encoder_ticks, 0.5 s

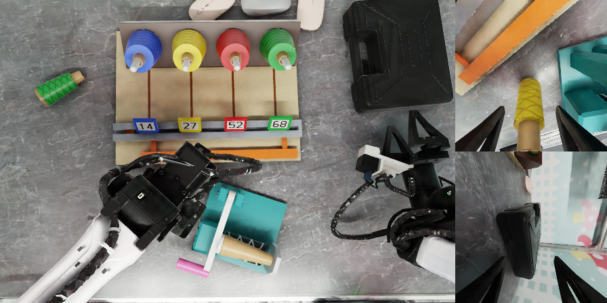R joints -22 108 22 72 -27 -90, 396 -374 76, 97 12 -22, 23 -6 97, 71. L joints -43 106 76 -61 1 -6, 246 81 64, 0 0 -100, -57 -82 0, 77. Camera 278 -4 719, 10 -3 -99, 0 -100 3
1802,3280,2300,2869,1740,1020,71,1563,3249,2917,1357,2055,1977,77

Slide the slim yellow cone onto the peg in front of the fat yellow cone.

1802,3280,2300,2869,1740,1020,71,1564,3258,2921,1368,2054,1978,15
